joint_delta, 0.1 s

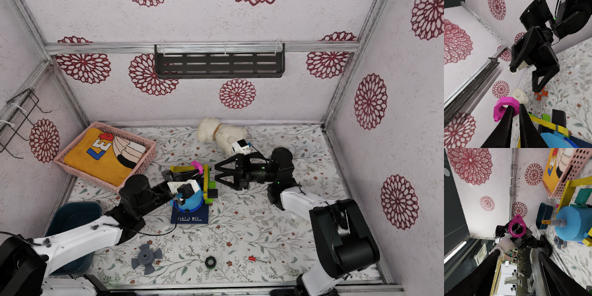R joints 15 91 45 53 -74 91, 299 -53 272, 0 100 2, 9 2 -100, 62. L joints -37 76 35 38 17 47, 300 16 266, 58 -81 -3, -57 -38 -73, 9. Camera -136 -55 900, 65 -1 -76, -2 -100 0

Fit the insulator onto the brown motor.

R500500500500500500501 L485508474574511510491
